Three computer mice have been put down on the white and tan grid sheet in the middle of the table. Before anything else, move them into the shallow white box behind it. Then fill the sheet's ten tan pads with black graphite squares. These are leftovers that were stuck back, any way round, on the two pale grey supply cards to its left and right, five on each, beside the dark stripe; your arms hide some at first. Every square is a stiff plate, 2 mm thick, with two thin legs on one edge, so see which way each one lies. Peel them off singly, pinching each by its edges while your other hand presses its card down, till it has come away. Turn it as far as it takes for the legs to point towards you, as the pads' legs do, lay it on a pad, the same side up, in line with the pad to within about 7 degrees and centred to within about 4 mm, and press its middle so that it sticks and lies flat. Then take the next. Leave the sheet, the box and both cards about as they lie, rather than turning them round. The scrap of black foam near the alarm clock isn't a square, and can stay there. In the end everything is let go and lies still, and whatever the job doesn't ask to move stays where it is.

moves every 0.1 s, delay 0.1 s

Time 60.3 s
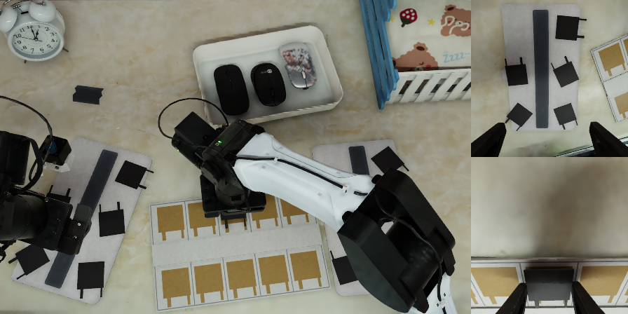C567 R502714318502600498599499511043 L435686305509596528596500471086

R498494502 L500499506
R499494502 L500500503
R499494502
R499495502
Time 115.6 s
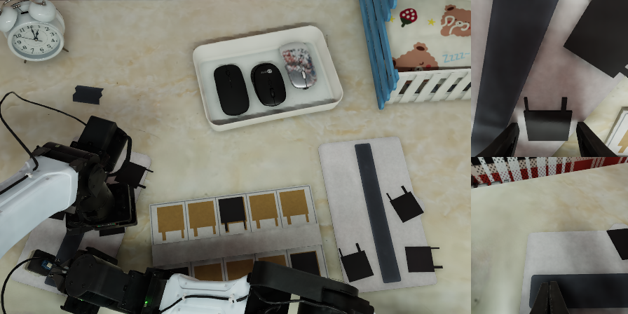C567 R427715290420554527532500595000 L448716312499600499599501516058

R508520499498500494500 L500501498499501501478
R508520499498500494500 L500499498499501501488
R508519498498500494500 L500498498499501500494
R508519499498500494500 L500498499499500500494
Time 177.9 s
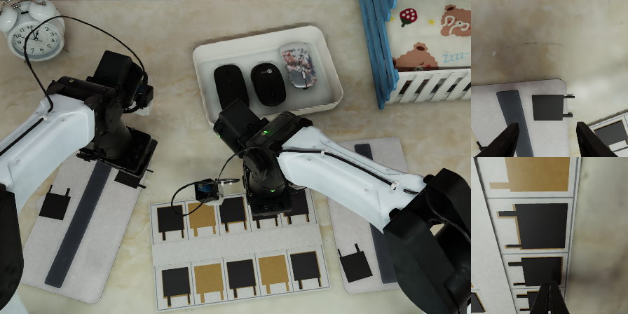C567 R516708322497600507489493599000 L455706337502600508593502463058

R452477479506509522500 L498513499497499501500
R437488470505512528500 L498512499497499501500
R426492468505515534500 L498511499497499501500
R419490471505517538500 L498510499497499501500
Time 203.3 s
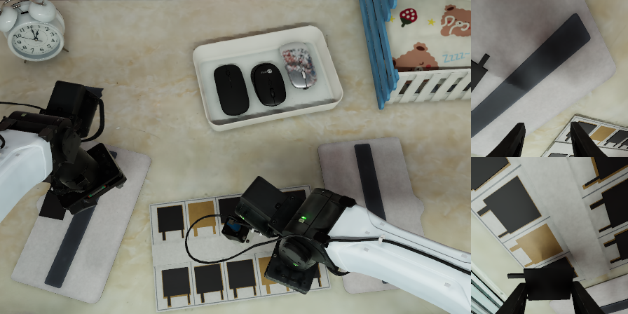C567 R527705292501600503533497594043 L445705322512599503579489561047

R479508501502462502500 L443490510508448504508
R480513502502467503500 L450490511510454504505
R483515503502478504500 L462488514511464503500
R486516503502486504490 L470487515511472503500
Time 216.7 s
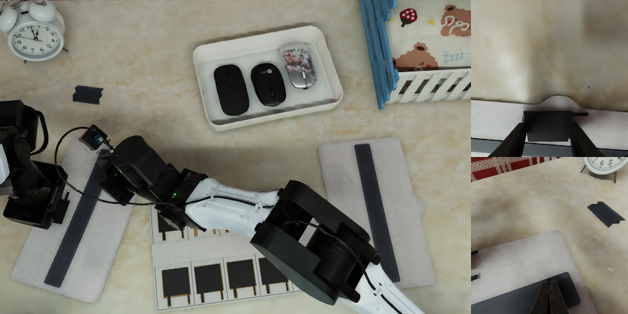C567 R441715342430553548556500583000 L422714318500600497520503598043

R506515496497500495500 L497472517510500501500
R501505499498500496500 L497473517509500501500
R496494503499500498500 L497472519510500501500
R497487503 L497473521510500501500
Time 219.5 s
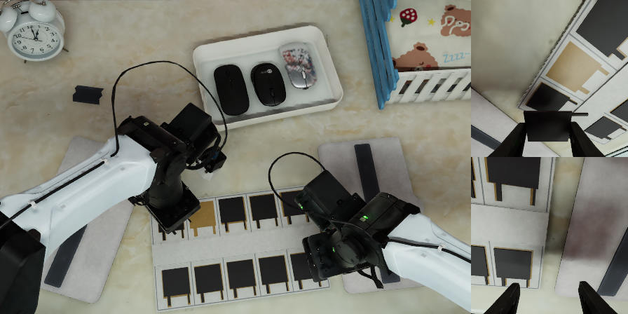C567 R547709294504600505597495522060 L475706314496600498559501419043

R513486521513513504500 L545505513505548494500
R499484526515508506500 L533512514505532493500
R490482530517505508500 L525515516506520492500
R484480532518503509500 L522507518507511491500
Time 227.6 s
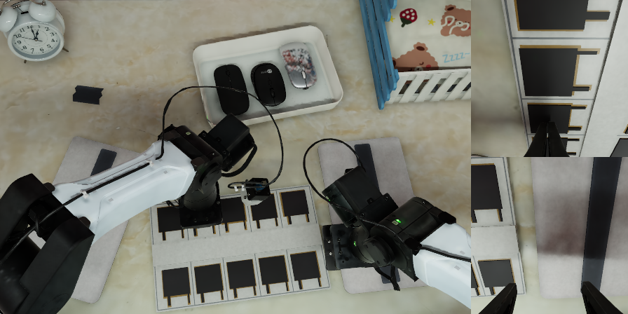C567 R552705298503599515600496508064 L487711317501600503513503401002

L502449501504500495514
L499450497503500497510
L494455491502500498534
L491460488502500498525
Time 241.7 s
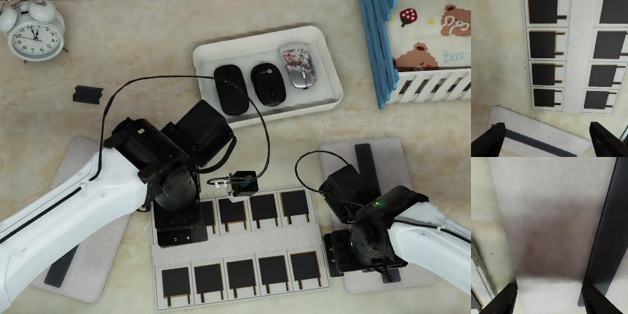C567 R557716295511599498599490512064 L482689311506599509513508401086

R525501496499494494500
R526500495499494494500
R526500495499494493500
R525500495499495493500
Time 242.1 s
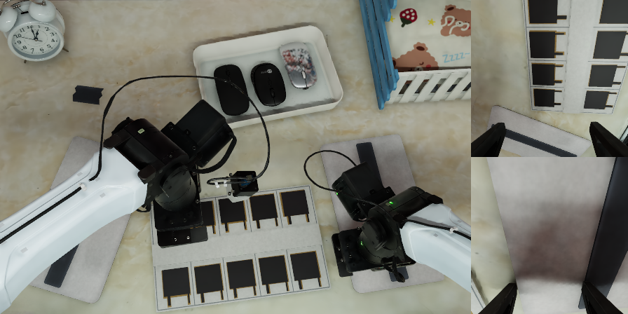C567 R561716296510600499598490515065 L482689311506599509513508401086

R522500494498495493500
R520500494498496494500
R518500493498497494500
R517501493498498494500
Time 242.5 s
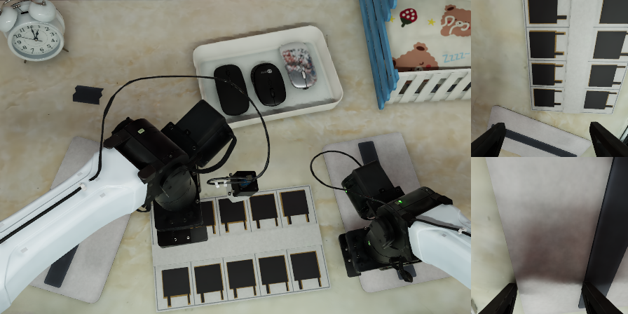C567 R563716296511599499598489518065 L482689311506599509513508401086

R515501493498498494500
R514501493498499495500
R514501492498499495500
R514501492498499495500
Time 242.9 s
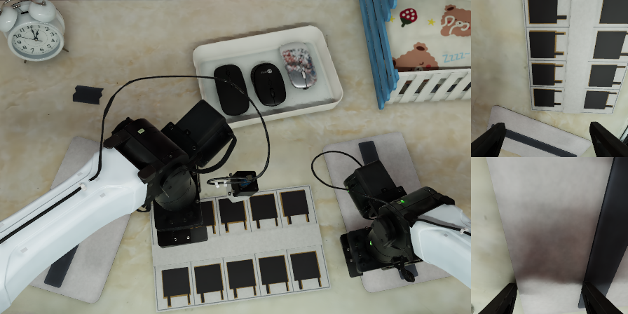C567 R564716296511599499598489519065 L482689311506599509513508401086

R512501493498499495500
R509501493498499495500
R507501493498500496500
R507501493498500496500
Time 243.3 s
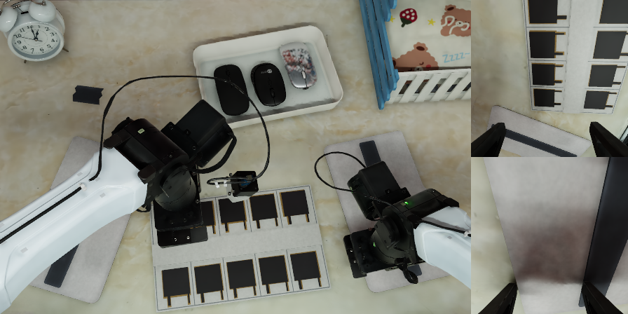C567 R566716296512599500597488520065 L482689311506599509513508401086

R506501494498500497500
R505501494497500497500
R505501494497500497500
R504501494497500497500
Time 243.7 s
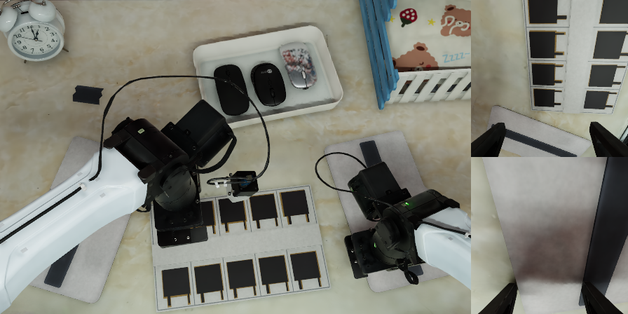C567 R566716296513599501597487520065 L482689311506599509513508401086

R505501494497500497500
R505501494497500497500
R504501494497500498500
R504501494497500498500
R504501494497500497500
R504501494497500497500
R504501494497500497500
R500498497499500499500
R497496501501500500500
R496490504505500501500
R494485508508500503500
R491479512512500506500
R485473519515500509500
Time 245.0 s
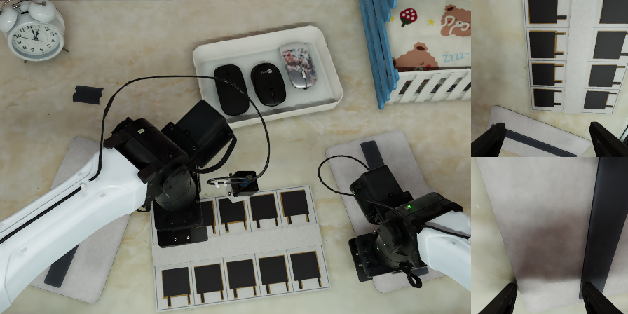C567 R569714295517598503597482519065 L482689311506599509513508401086

R483470519513500510505
R483468516509500511505
R482460517506499512510
R481451520506499514508
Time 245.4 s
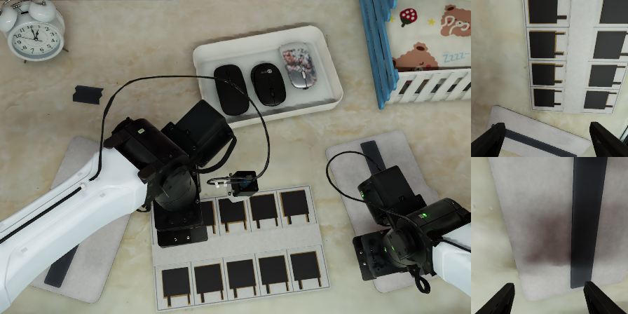C567 R569709296516598509597483518070 L482689311506599509513508401086

R481448519506498516511
R481451515505498516508
R482459510504497515508
R481465509503497514500
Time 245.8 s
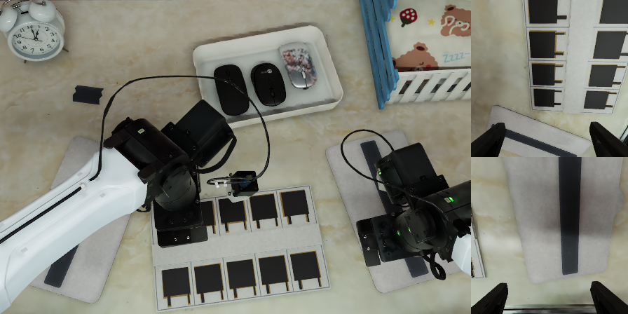C567 R569697300511599511598487517084 L482689311506599509513508401086

R481474509504497512500
R481480510505498512500
R481484511506498511500
R481484513507499511500
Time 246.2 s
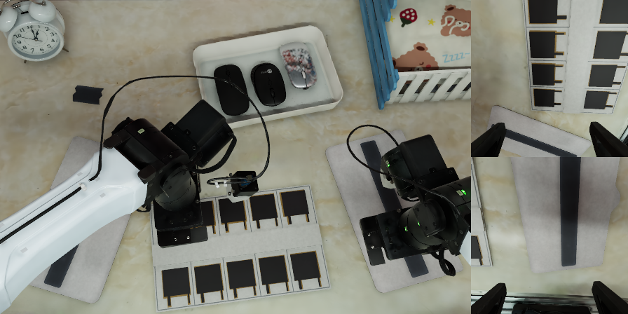C567 R569693298509599508598490519086 L482689311506599509513508401086

R481484514507499511500
R481484515507499511500
R483486514507499510500
R487491509505499507500
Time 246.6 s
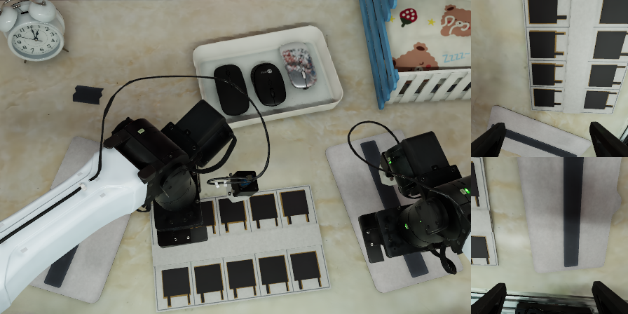C567 R566691300504599511598494519086 L482689311506599509513508401086

R492496505503499505500
R496498503
R498499503
R499499502
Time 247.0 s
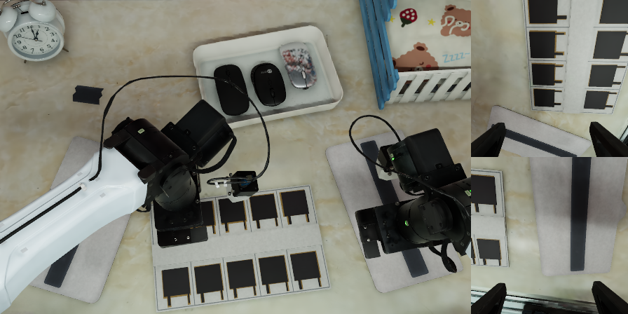C567 R564690301499599513598498519086 L482689311506599509513508401086

hold
hold
hold
hold
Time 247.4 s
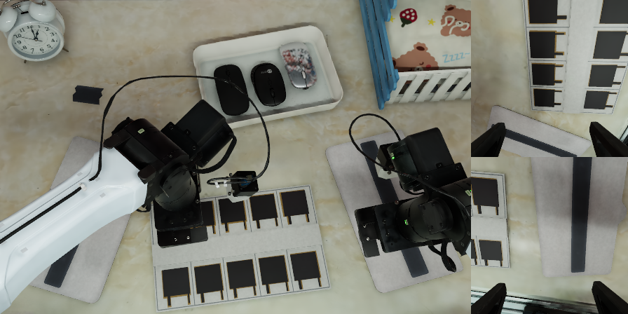C567 R564690302499599514598499520086 L482689311506599509513508401086

hold
hold
hold
hold
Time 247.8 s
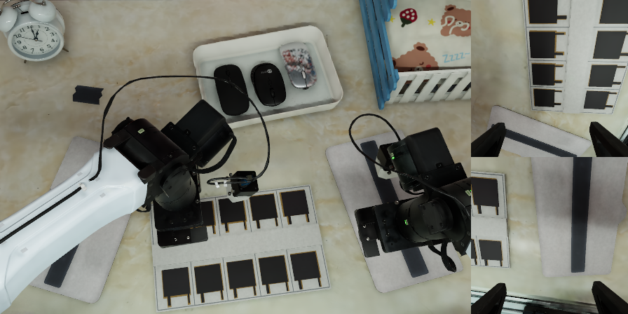C567 R564690302499599514598499520086 L482689311506599509513508401086

hold
hold
hold
hold
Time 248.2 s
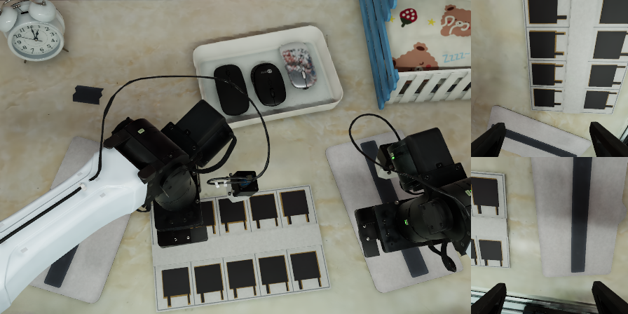C567 R564690302499599514598499520086 L482689311506599509513508401086

hold
hold
hold
hold
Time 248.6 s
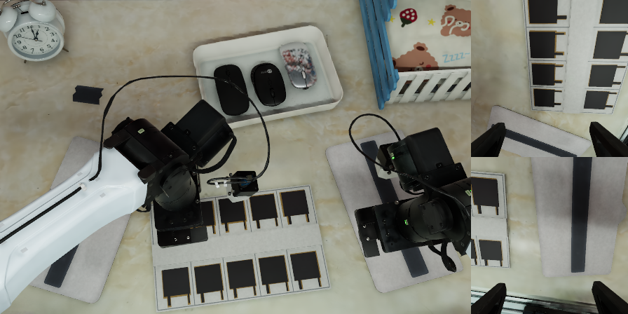C567 R564690302499599514598499520086 L482689311506599509513508401086

done
